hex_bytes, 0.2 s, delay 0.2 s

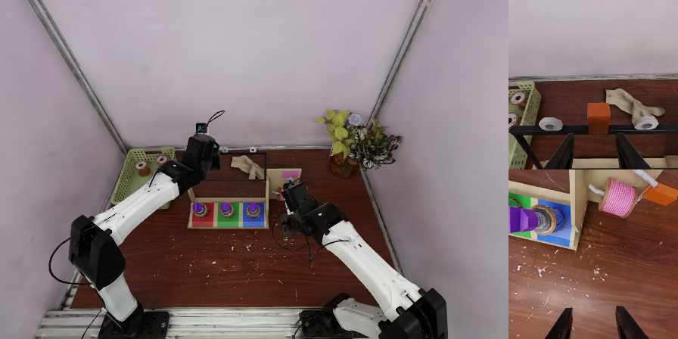R 109 715 370, -12 88 46, 97 1 23, 40. L -165 621 586, 0 50 87, 100 0 -1, 39. Camera 900, -1 77 63, 100 1 0

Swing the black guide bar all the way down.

8017FD8028038077F69157FF7FC8468058067FB915
